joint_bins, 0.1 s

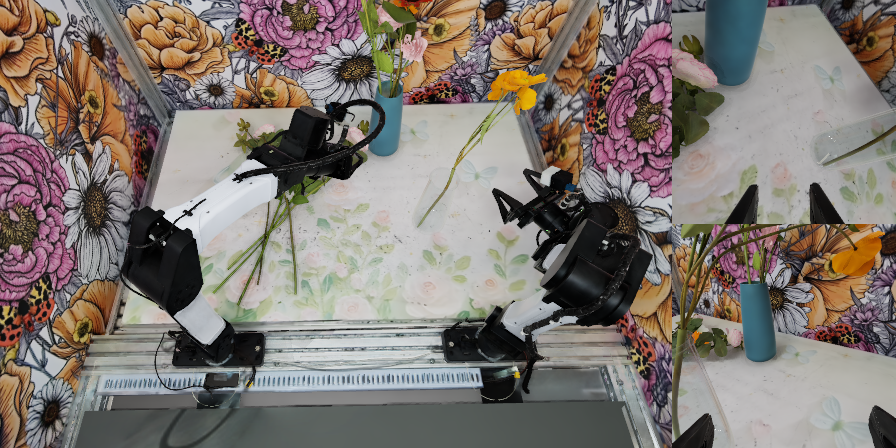R joints -41 88 20 66 -73 0, 318 -368 185, 85 53 0, 53 -85 -1, 95. L joints -35 95 77 -20 14 -18, 370 -8 222, 49 -63 -60, -53 -76 37, 32. Camera -160 22 888, 48 1 -88, -1 -100 -2

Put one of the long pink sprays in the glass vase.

128 128 128 128 128 128 254 131 131 134 116 123 123 89
